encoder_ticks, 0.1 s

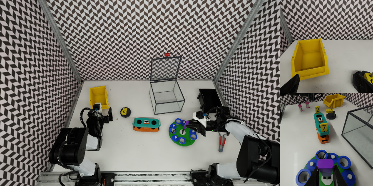R joints -14 80 41 -41 -67 -80, 257 -210 142, 28 87 -41, 95 -31 1, 21. L joints 0 90 13 69 2 0, 373 303 129, 99 -1 -16, -1 -100 1, 94. Camera -117 62 886, 63 1 -77, 0 -100 -1
1884,2961,2516,1586,1285,1133,21,2051,3073,2193,2837,2066,2046,94

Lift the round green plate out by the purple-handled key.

1870,2986,2540,1545,1272,1088,5,2051,3073,2193,2837,2066,2046,94
